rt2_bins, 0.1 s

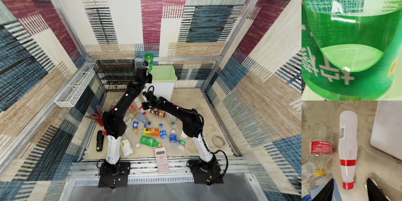R 453 102 102, 46 44 -77, 48 -85 -20, 53. L 589 65 333, 91 -26 -32, -28 -96 1, 27. Camera -44 56 795, 62 -1 -78, -3 -100 -1

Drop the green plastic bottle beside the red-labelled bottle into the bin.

0 128 128 128 128 128 128 112 130 126 128 127 127 127 255
